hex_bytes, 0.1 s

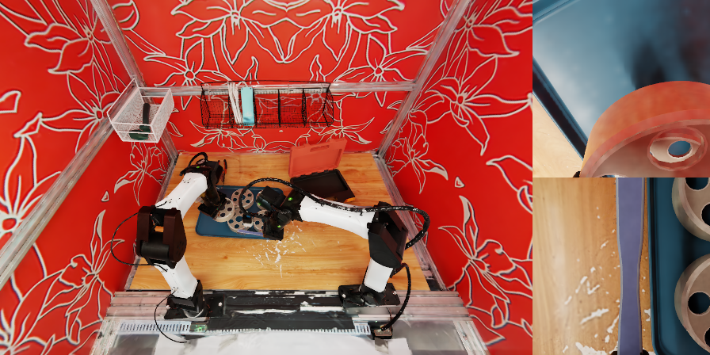R -16 752 347, -38 93 0, 10 4 99, 12. L -218 766 445, 1 100 0, 47 0 88, 41. Camera 865, -2 77 64, 100 2 0

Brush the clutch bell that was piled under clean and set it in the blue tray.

7C676083A7FF80D808FFF800800800800800800C69
